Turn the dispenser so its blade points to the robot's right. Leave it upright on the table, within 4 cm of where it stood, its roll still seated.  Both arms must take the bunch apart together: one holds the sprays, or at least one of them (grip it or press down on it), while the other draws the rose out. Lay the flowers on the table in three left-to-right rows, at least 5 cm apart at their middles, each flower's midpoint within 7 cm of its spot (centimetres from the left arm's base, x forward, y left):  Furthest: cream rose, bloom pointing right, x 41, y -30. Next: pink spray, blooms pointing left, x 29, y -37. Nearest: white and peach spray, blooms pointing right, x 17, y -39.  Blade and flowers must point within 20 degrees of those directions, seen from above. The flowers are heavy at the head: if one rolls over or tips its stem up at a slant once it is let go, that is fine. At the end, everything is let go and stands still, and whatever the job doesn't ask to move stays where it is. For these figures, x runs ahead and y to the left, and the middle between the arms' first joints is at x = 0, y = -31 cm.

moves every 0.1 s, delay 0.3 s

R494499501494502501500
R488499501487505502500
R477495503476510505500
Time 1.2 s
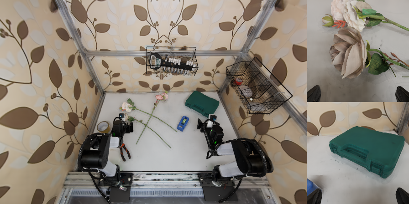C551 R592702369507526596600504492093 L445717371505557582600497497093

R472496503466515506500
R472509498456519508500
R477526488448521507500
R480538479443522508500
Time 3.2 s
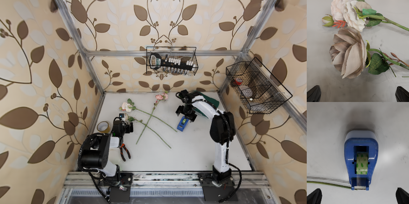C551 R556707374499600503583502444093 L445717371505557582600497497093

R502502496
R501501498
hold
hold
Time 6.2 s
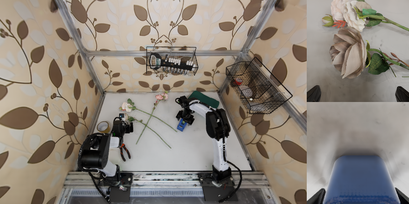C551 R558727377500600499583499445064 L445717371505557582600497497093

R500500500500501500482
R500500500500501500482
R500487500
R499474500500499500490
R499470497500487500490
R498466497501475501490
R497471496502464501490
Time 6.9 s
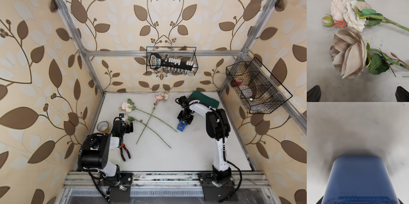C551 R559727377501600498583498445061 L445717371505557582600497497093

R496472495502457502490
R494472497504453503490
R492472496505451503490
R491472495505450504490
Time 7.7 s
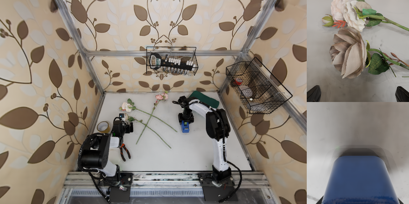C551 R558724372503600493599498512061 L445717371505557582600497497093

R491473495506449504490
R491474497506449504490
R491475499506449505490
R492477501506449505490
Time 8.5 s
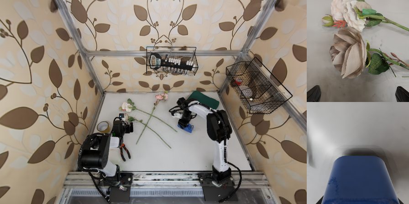C551 R556724368504600494549504587061 L445717371505557582600497497093

R493493502505466504490
R493497501505478504490
R493498503505486504490
R492497504505492504490
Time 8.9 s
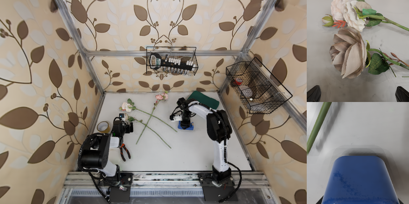C551 R556725368503600494514505599061 L445717371505557582600497497093

R492499503505495504490
R492500502504496504490
R492502502503497503490
R491501502503497503490
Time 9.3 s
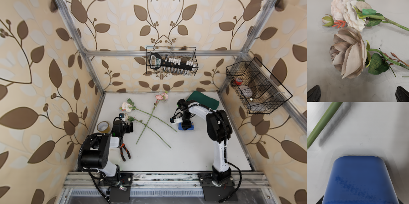C551 R557726367504600496501504600061 L445717371505557582600497497093

R491501502502498503490
R492501502502498503490
R492501502502498503490
R491501502502498503490
R491501502502498503490
R492501502502498503490
R492501502502498503490
R492501502502498503519
R492501502502498503519
R492501502502498503516
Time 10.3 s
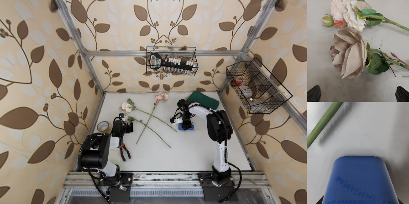C551 R557727367504600497501503600061 L445717371505557582600497497093

R494498499
R497498496
R499498496
R502482496
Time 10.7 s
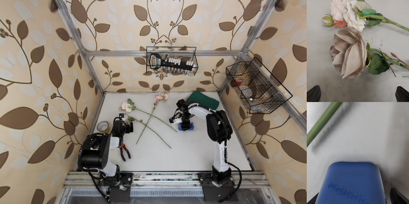C551 R555727369502600500499500600078 L445717371505557582600497497093

R505467497
R507450498
R508436502
R500435503500511504500
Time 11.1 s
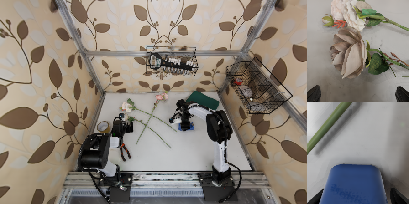C551 R555727367502600498498502600078 L445717371505557582600497497093

R493442501497521506500
R480460504494534509500
R470476506491542511500
R463491509489548513500
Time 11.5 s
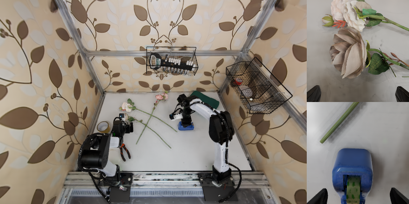C551 R553710371498600500503500600078 L445717371505557582600497497093

R457498510489550514500
R453499512492552515500
R451496517495553516500
R449497524498554516500 L511497492499493498460
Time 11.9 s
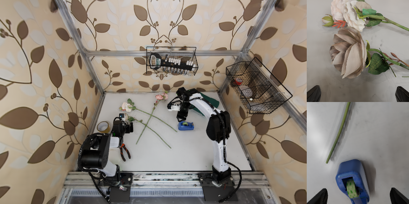C551 R543705375486599498540507591078 L445717371505557582600497497093

R448499531501554517500 L521493484499486495460
R448503535504554517500 L541488471499473491460
R448504537506554518500 L548484463498460487475
R450508537507555517500 L551488465498449485484
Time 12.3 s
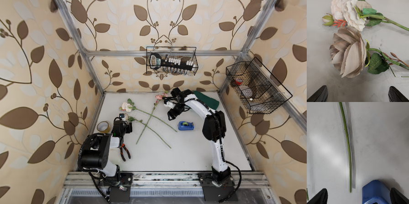C551 R529706378474597503576518562078 L449717370504558581600495499054

R451508540509556516500 L545489472499440484500
R457507542511552514460 L534495480501440487500
R464508541511548513460 L527503480501442490500
R475506537511542510468 L522504482503450493500
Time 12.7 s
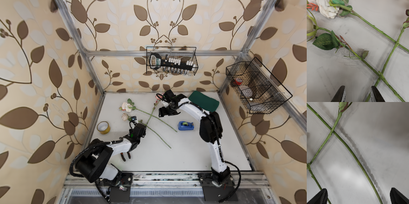C551 R513708384466592520593529523078 L477711361494560579595479524030

R482502535511536508490 L518501485504458496500
R488495531510528506495 L503499487504468500500
R490489529511522506500 L488498488503477503500
R495485525510516505500 L478497490502484507500
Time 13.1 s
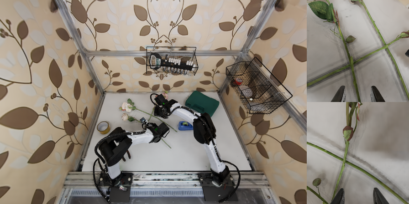C551 R503715389471589535593535490030 L494712360470565570571466561030

R498486522509512503500 L481497493501491508500
R499488519508508502500 L485497495501495508500
R498488518507507502500 L487497497500497508500
R498490516507506502500 L489497498500499508500
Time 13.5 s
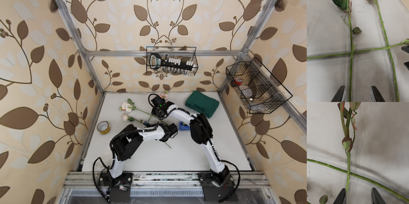C551 R501715392474587542590538478030 L495713357460565565557463573030

R498490516507505501500 L490497498500499508500
R499492513506504501500 L492497499500500507500
R499494509504503501500 L494498499499500505500
R500497504 L496499499499500503500
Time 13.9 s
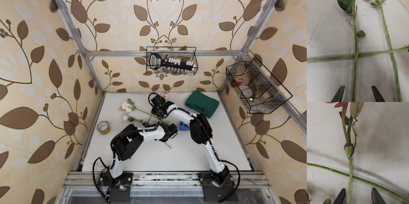C551 R501714394474585545589539476030 L493712357457563564557464574030

L499499499
hold
hold
hold
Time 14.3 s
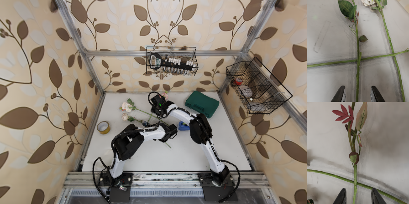C551 R501712396475583549588541475030 L491712357454562564558467574030

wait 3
R495508505499498500500 L503514504500501499500
R490515510499496500500 L506527508
R488520511499496500500 L507534510500502500500
R490522507499496499500 L505535510
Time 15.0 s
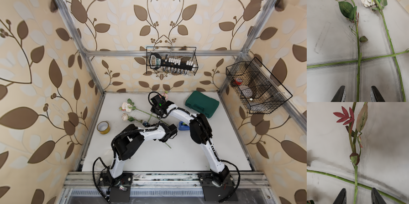C551 R500712397475583550588541475030 L491712357454562564558467574030

R492520505499497500500 L502527509
R490515506 L500520509
R488511507501498502500 L499514507
R488510506501498502500 L498511505
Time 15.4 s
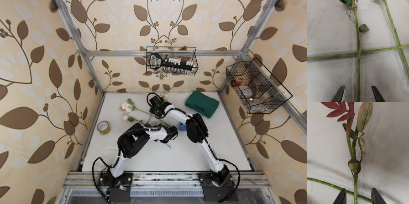C551 R498720399476584548589539475030 L494722359455562564560468573030

R489507504 L497508503
R491506503 L496506502
R493503502 L495504502
R494501503 L494504501
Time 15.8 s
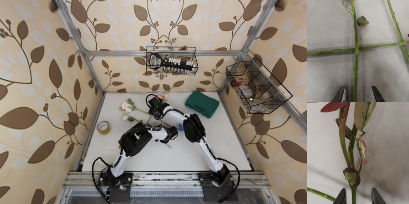C551 R496725401475584548589540476030 L495725361456562565560466573030

R494499502 L494504501
R495499502 L495503500
R496499501 L497502500
R496499501
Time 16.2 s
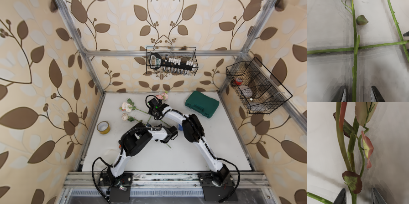C551 R495726401475584548589540476030 L495725361456562565560466573030

R496499500
R496499500
R496500500
R497500500
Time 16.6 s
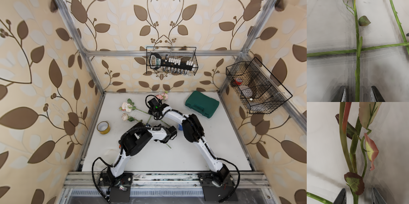C551 R495726401475584549588540476030 L494726361455562565560467573030

R498500500
hold
hold
hold
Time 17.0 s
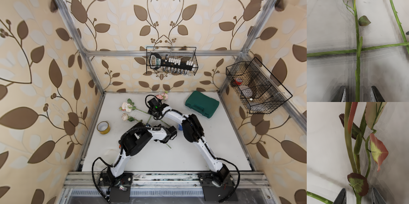C551 R494726401474584548588541477030 L494726361455562565560467573030

hold
R500500500500500499470 L500500500500500500470
R500500500500500499470 L500500500500500500470
R501500500500500499487 L500499500500500500488
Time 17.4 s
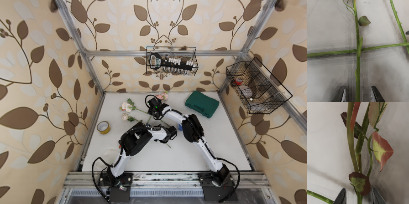C551 R494726401473583548588541477030 L494726361455562565560467573030

R502501498
R502500498
R502501498
R502500499 L499491499
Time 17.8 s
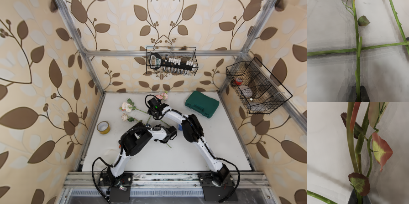C551 R493726402473583548588542478003 L494726361455561565560467573002

R502500499 L497483498
R502500499 L488466497501502500498
L480450497501503499498
L465441499502508499498
L456442501501513499498
L446452501500519500498
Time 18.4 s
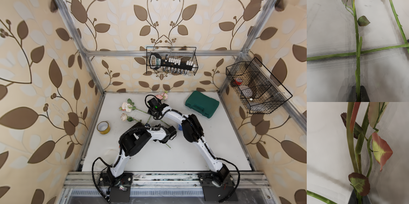C551 R494726402473583548588541478003 L490721360455561565561468573002

L448458505500523499498
L453459508501526498498
L458458511502528498498
L467460511502529498498
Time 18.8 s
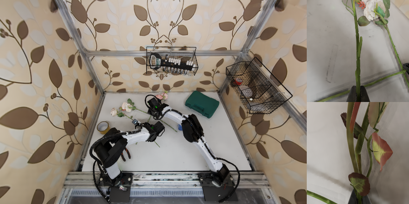C551 R494726402473583548588541478003 L469706357461562568567469567002

L473464510502529499499
L485471509502527500498
L492476508502525500498
R502490497500499500498 L501481508503521499499
